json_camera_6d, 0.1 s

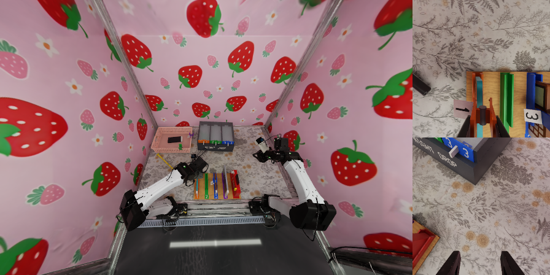R 349 113 799, -34 6 94, 85 -40 34, 45. L -67 239 778, 9 27 96, 99 -8 -6, 22. Camera 893, 0 -63 -77
{"right": {"position": [0.349, 0.113, 0.799], "rotation": [-0.397, -0.914, -0.087, 0.852, -0.402, 0.336], "gripper": 0.045}, "left": {"position": [-0.067, 0.239, 0.778], "rotation": [-0.063, -0.959, 0.275, 0.994, -0.084, -0.065], "gripper": 0.022}}

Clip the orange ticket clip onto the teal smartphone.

{"right": {"position": [0.349, 0.113, 0.799], "rotation": [-0.396, -0.914, -0.088, 0.851, -0.402, 0.337], "gripper": 0.046}, "left": {"position": [-0.071, 0.235, 0.777], "rotation": [-0.086, -0.965, 0.249, 0.993, -0.102, -0.050], "gripper": 0.015}}
